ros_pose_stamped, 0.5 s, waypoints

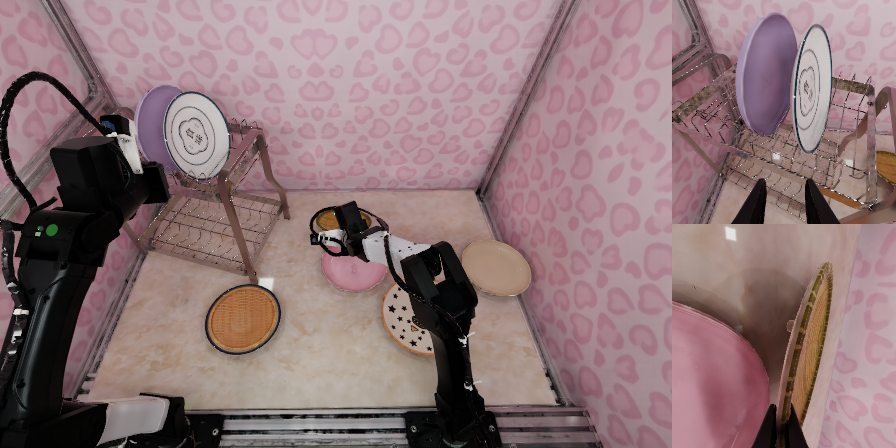R 504 -91 69, 69 8 -72, 72 4 70, 5. L 365 296 449, 93 11 -36, 11 -99 0, 30. Camera -130 -52 873, 64 0 -77, -1 -100 -1
right_pose: {position: {x: 0.5040, y: -0.0913, z: 0.0689}, orientation: {x: 0.631, y: 0.678, z: 0.287, w: 0.244}}
right_gripper: {position: 0.0049}
left_pose: {position: {x: 0.3653, y: 0.2965, z: 0.4488}, orientation: {x: -0.825, y: -0.046, z: -0.563, w: 0.033}}
left_gripper: {position: 0.0297}

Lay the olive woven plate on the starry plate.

right_pose: {position: {x: 0.5089, y: -0.0889, z: 0.1019}, orientation: {x: 0.626, y: 0.667, z: 0.313, w: 0.256}}
right_gripper: {position: 0.0000}
left_pose: {position: {x: 0.3654, y: 0.2965, z: 0.4489}, orientation: {x: -0.824, y: -0.046, z: -0.563, w: 0.033}}
left_gripper: {position: 0.0300}
